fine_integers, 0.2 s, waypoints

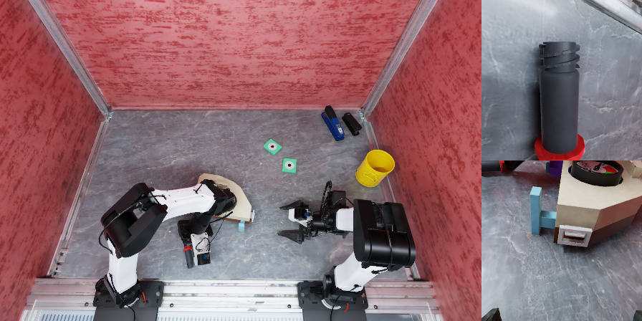R 218 -171 46, 16 93 -32, 98 -13 12, 80. L 150 143 24, -31 41 -86, -25 83 49, 9. Camera -83 -38 924, 52 1 -85, 1 -100 -1
21809,-17070,4579,-15259,-14633,-12181,7997,15035,14282,2369,4798,-27688,-6954,921

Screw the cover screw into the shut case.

21433,-16315,8258,-14737,-15957,-12893,7952,15011,14274,4057,4953,-27626,-6923,0
